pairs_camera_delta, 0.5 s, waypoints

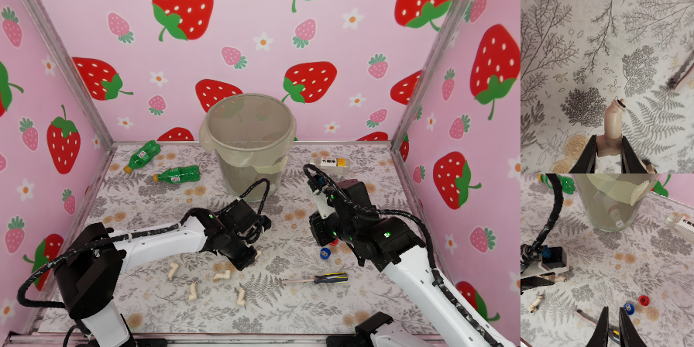R 137 111 744, -31 -1 95, 88 -37 29, 12. L -34 239 856, 34 51 79, 63 51 -59, 23. Camera 875, -1 -64 -76

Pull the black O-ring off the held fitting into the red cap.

R: position x=-1 y=+0 z=+0 rotation rx=+0.0 ry=-0.3 rz=+0.0 grip=-1 | L: position x=+95 y=-82 z=-19 rotation rx=+4.0 ry=+42.0 rz=-13.3 grip=-10
